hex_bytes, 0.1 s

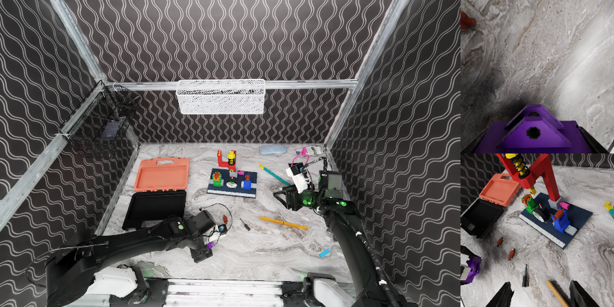R 173 649 372, -66 53 54, 75 35 57, 55. L -119 820 240, 23 96 13, 35 4 -94, 79. Camera 870, -2 75 66, 100 3 0

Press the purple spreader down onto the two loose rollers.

81877588288A7AC80A6AB87F7B57CA86487E816981
